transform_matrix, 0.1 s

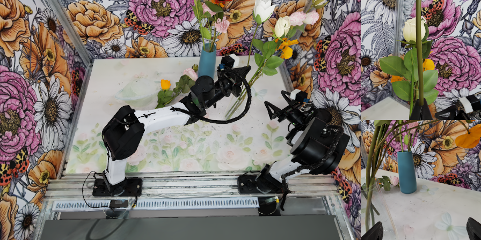R 318 -368 185, 85 53 0, 53 -85 -1, 95. L 320 -202 365, 52 -82 25, -86 -51 11, 2. Camera -160 22 888, 48 1 -88, -1 -100 -2
right matrix: 0.006 0.532 0.847 0.318 -0.010 -0.847 0.532 -0.368 1.000 -0.012 0.000 0.185; gripper: 0.095
left matrix: -0.036 -0.856 0.516 0.320 0.272 -0.505 -0.819 -0.202 0.962 0.110 0.251 0.365; gripper: 0.002

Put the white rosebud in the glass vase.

right matrix: 0.006 0.531 0.847 0.318 -0.009 -0.847 0.531 -0.368 1.000 -0.011 0.000 0.185; gripper: 0.094
left matrix: -0.007 -0.858 0.514 0.332 0.174 -0.507 -0.844 -0.220 0.985 0.084 0.153 0.324; gripper: 0.000
